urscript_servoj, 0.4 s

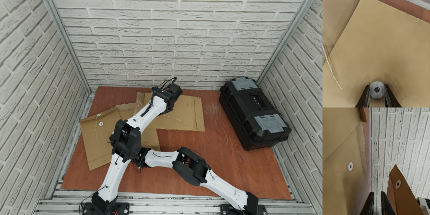R joints 66 156 117 29 58 -83, 398 228 86, 99 12 -10, 9 3 100, 13. L joints -34 133 128 -67 -28 -54, 475 84 134, 49 24 -84, 42 -91 -2, 23. Camera -120 70 889, 63 0 -78, 1 -100 1
servoj([1.1538, 2.7157, 2.0407, 0.5051, 1.0092, -1.4413]) # right
rq_move(220) # right
servoj([-0.5856, 2.3244, 2.2303, -1.1649, -0.4967, -0.9362]) # left
rq_move(194) # left

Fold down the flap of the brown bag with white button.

servoj([1.1557, 2.7120, 2.0186, 0.5570, 1.0042, -1.4719]) # right
rq_move(161) # right
rq_move(255) # left
